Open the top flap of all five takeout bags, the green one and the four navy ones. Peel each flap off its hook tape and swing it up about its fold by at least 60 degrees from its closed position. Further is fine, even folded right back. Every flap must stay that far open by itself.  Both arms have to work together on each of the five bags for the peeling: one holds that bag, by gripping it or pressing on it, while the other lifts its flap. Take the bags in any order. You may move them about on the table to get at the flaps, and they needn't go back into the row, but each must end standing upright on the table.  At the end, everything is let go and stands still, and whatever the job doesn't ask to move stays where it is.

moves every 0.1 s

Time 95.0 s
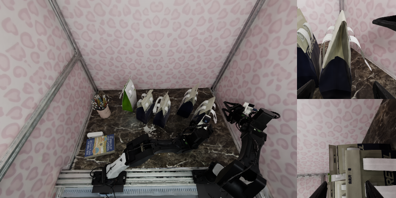C550 R611653360467523592523596484052 L585674347558518579581500441081

R504493499509494517500 L501505511500500504500
R506495499508495515500 L501505511500499503500
R504496500505496510500 L499506509500499503500
R503496501504497505500 L498507507500499503500
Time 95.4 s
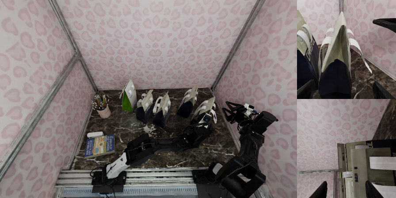C550 R612651360460510591508599492052 L586673349558518579581500441081

R502498501502499502500 L497508506500500503500
R504503501 L497507507
R504506501 L497507506
R504506501 L497507506
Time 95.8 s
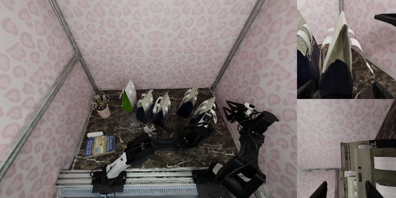C550 R612650360460508591507600494052 L585674350558519579581501441081

R503505501 L498507504
R502503500 L500506501
L500505499
L500503499
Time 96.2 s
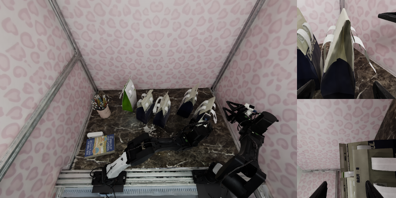C550 R613651360460508591506600494052 L585675351558520579581502441081

hold
hold
R499500499500499500500 L503501508500497500500
R499501499 L506501518500494500500
R498501497500497500500 L509500524500492500500
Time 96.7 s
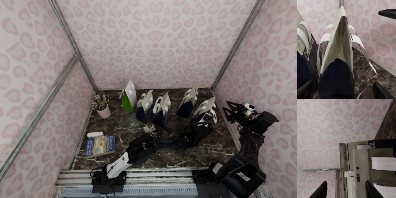C550 R613650360459508591506600494052 L587677352557520580581503442081

R498502496500496500500 L508498527500492500500
R497502495500495500500 L503497522500493499500
R495502495500494500500 L501498516500495499500
R495501496500495501500 L500499509500497498500
